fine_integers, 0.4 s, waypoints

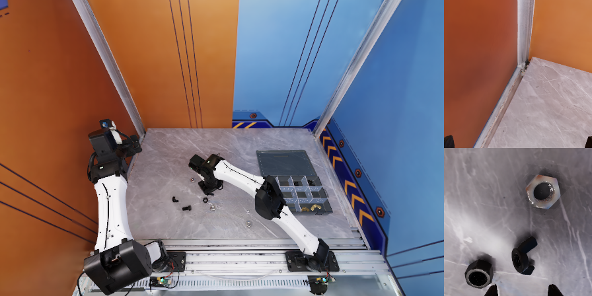R 300 113 51, 9 6 -99, 59 -81 0, 40. L 358 455 338, 84 34 -43, 38 -93 -1, 95. Camera -123 56 875, 65 0 -76, 0 -100 0
30027,11310,5065,-29509,-9692,-1592,3985,35844,45547,33843,-24432,-4753,-15469,9520

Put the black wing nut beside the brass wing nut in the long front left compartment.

30488,11770,1540,-29655,-9005,-1625,4100,35842,45546,33840,-24448,-4751,-15446,9517
